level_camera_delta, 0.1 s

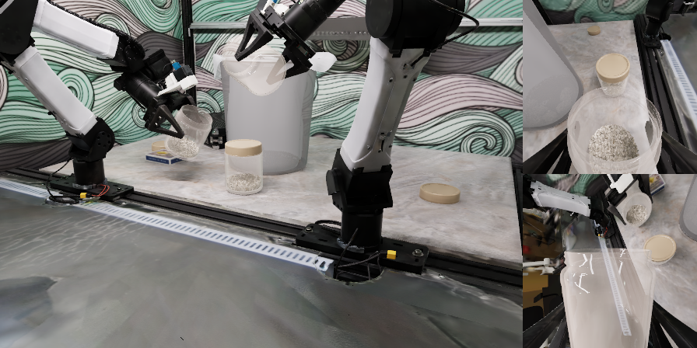R -7 46 801, -70 71 11, 61 51 61, 85. L -165 194 979, 76 58 -28, -39 6 -92, 85. Camera 324, 0 30 96, 100 0 0

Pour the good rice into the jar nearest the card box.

R497502489492498503458 L525457502524492505460
